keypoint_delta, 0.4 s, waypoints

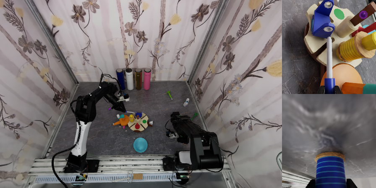R 317 837 285, 49 86 -15, 30 0 96, 36. L -127 785 491, 66 63 -41, -12 -45 -88, 12. Camera 877, 0 77 64, 100 0 0

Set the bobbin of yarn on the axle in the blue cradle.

R497485496509501534487502466 L500501500501504509499493488
